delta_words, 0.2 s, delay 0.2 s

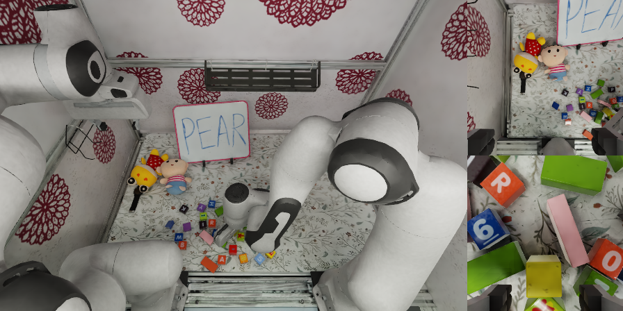R 13 846 327, 0 100 0, 70 0 71, 53. L -314 422 453, 0 100 0, 100 0 2, 78. Camera 888, 0 77 64, 100 0 0

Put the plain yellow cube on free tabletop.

R left 2 down 11 tipaway 0 open 1 L right 0 tipaway 0 open 1
